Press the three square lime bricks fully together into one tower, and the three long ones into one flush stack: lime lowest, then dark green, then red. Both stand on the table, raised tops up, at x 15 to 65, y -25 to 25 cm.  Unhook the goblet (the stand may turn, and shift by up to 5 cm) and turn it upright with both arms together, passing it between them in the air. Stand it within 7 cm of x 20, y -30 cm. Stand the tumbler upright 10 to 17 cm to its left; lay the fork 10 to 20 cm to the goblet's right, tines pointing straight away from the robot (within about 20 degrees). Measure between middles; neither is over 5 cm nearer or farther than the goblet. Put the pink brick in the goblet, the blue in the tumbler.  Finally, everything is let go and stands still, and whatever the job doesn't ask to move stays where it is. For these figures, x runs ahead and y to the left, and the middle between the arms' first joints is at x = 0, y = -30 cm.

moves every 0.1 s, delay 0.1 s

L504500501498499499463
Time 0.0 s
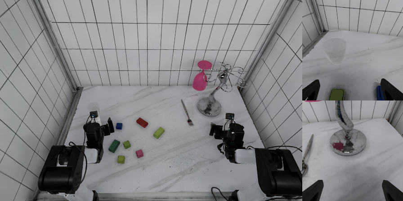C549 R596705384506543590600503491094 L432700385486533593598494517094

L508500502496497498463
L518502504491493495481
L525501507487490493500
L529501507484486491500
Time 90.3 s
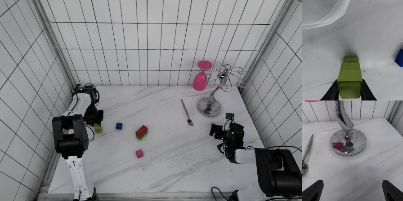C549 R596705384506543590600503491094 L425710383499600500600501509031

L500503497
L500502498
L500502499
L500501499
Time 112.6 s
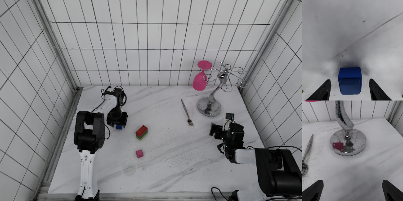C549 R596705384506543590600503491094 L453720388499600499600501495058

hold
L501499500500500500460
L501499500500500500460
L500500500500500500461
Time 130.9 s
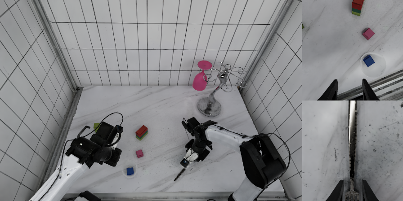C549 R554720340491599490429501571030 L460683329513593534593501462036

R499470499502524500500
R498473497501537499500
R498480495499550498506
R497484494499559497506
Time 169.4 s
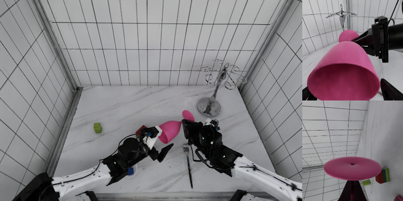C549 R538667364462527589510596475008 L515669345577515562562500422093

L502484503504500497500
L502485503504500497500
L502485503504499497500
L502485503504500497500
L502486503503500497500
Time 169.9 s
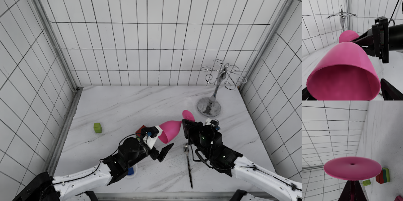C549 R538667364463527589510596475008 L516668345577514562562500422093

L501489502503500498500
L500496501
hold
L499503500
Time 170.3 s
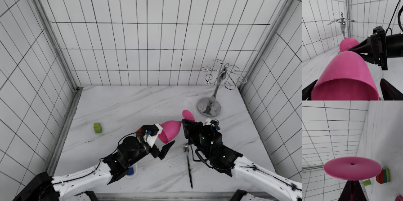C549 R538666364462527589510596475008 L516664346578509562562501422093

L499504500
L499504500
L499504500
L499504500
L499504500
L500504499
L500503499
L500503499
L500503499
L500503499
L500503499
L500503499
L500503499
L499503500
L499502500499500500495
L499502500499500500495
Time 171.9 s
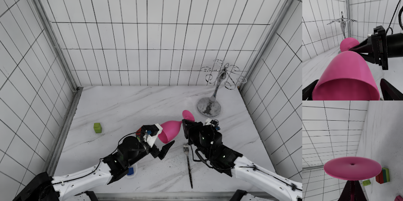C549 R538667364463527589510596475008 L516665346578510562562501422091

L500501500499500500492
L500500499499500499492
L501500499499500499492
L501500499500500499492
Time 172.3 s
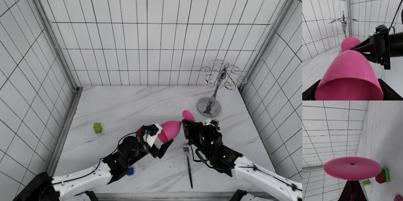C549 R538667363462528588511596475008 L515665347577510563563501423082

L501500499500501499492
L501500499500501499495
L501500499500501499495
L501500499500501500506
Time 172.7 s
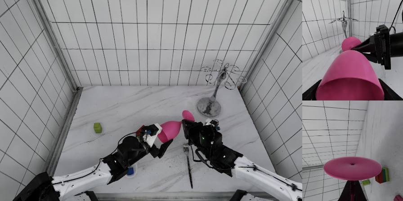C549 R538667363462528588511596475008 L515665347577510563564501423081

hold
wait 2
R500500501500500501533
R500499501500500501533
R500500500500500500524
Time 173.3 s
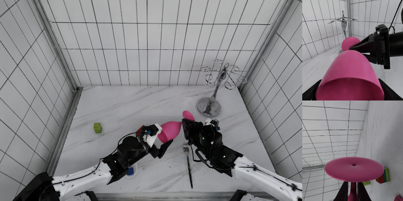C549 R538666364462526589510597476039 L516666346578511562562501422081

R500503499 L499497502
R500504499 L498496503
R500504499 L498496503
R503497493500500500500 L499496502
R506490488502499502500 L499496502
R513485476502500502500 L499496502
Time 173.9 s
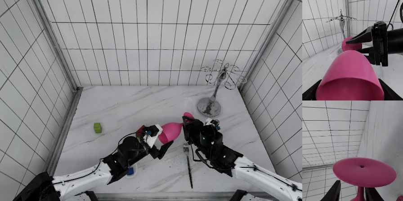C549 R538665363463525589509597476039 L516666346578511561562500421081

R516486466502500502500 L499496502
R519492460499499499500 L499498501
R523506461495499495500 L500497501
R534529470487495481517 L499496499499499501500
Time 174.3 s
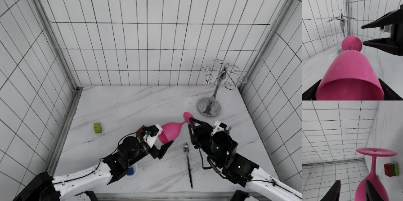C549 R543654353460516590502599483040 L516666346578511562562501421081

R542547476481491469517 L498495498498499503500
R552558480476485458509 L498499495493500510500
R555558478473479453500 L498503492489501515500
R555555471471472452500 L497511489484502521500
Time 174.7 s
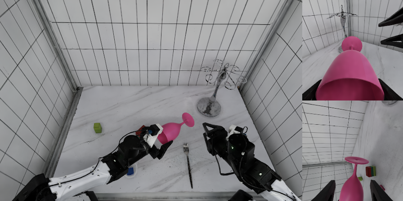C549 R563662349469541586530590468056 L516665346576519561563501422081

R550554465470467454500 L495522486481502526500
R547552462469464456500 L492530484479502529500
R547549461469463458500 L491534483478502531500
R547542462471464461500 L489537483477502532500
